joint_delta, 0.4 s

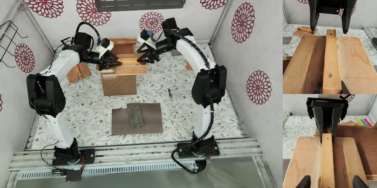R joints 15 113 110 -57 -61 -55, 396 -44 279, 3 90 -43, 100 -3 1, 53. L joints -11 112 95 -43 69 53, 391 64 247, -2 -95 -30, -100 0 7, 19. Camera -186 -29 861, 53 -2 -85, -6 -100 -2

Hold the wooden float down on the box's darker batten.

R450392431500548570506 L500500500501500500481
